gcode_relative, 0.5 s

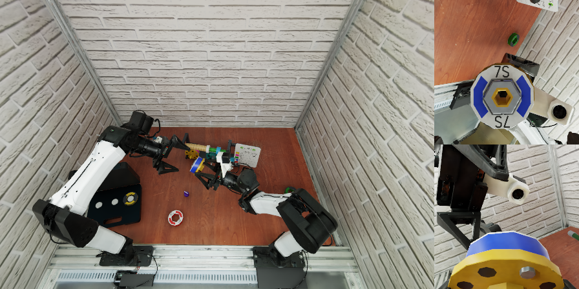R 267 4 264, 35 92 19, 91 -29 -28, 76. L 274 79 315, 4 -80 -59, 48 -50 72, 92. Camera -112 -58 881, 63 0 -78, 1 -100 0

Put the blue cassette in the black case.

T1 G91 G1 X0.0 Y0.0 Z0.0 A0.0 B0.0 C0.0 S68.8
T2 G91 G1 X4.9 Y-22.9 Z-19.3 A-0.5 B0.0 C0.8 S93.0
